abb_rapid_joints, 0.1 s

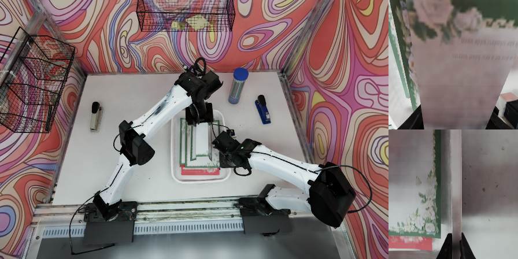R joints 45 70 38 -46 13 43, 183 -176 68, 30 -1 -95, 1 -100 1, 10. L joints -49 136 146 -91 7 -49, 301 -65 177, 0 -19 -98, 0 -98 19, 51. Camera -128 -10 900, 49 -3 -87, -3 -100 1
T_ROB_R: MoveAbsJ [44.6,70.1,38.1,-46.1,12.6,42.5], vmax, fine, tool0;
T_ROB_R: g_MoveTo 9.8;
T_ROB_L: MoveAbsJ [-48.6,136.0,145.7,-91.4,7.1,-48.8], vmax, fine, tool0;
T_ROB_L: g_MoveTo 50.7;

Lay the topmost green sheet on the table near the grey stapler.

T_ROB_R: g_MoveTo 3.2;
T_ROB_L: MoveAbsJ [-48.7,135.4,144.9,-90.5,7.0,-49.0], vmax, fine, tool0;
T_ROB_L: g_MoveTo 45.1;
